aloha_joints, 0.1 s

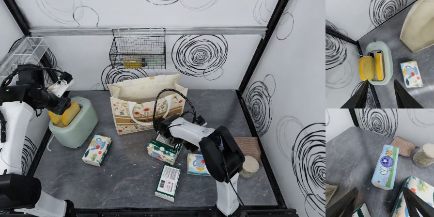R joints 36 111 78 -70 54 105, 334 -225 125, 38 -73 -57, -89 -47 0, 84. L joints 7 88 102 -67 4 35, 380 340 316, 61 0 -79, -39 -87 -30, 51. Camera -127 -51 879, 64 -1 -77, -1 -100 1
[0.114, 1.541, 1.776, -1.167, 0.073, 0.609, 0.54, 0.630, 1.938, 1.365, -1.219, 0.942, 1.833, 0.89]

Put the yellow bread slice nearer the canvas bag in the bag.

[0.161, 1.577, 1.749, -1.165, 0.101, 0.561, 0.53, 0.630, 1.938, 1.365, -1.219, 0.942, 1.833, 0.89]
